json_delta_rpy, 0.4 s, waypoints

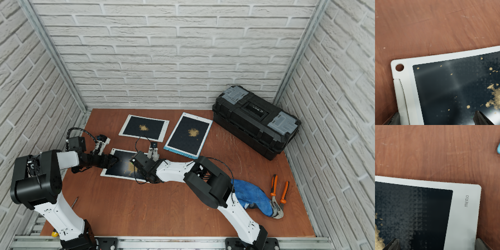R 354 122 22, 63 22 -75, 5 -97 -25, 69. L 381 317 24, 50 -43 -75, -37 -89 27, 70. Camera -122 -56 891, 64 0 -77, 0 -100 1

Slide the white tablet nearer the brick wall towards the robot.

{"right": {"position": {"x": -3.5, "y": -16.1, "z": 29.0}, "rotation": {"roll": 1.6, "pitch": 0.4, "yaw": 0.7}, "grip": 0.75}, "left": {"position": {"x": 5.3, "y": 8.2, "z": 34.7}, "rotation": {"roll": -1.3, "pitch": -0.5, "yaw": -0.4}}}
